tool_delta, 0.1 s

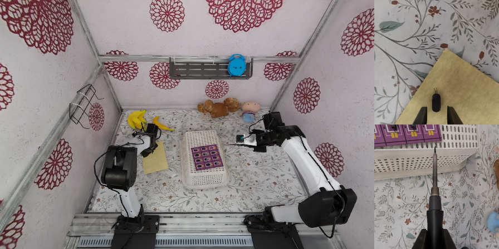R 304 676 442, -33 87 37, 4 -38 92, 15. L -242 848 503, -32 90 29, 65 -1 76, 22. Camera 886, 0 77 64, 100 -1 0

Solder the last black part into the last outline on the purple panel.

R500500500500500500485 L492500517502498501501
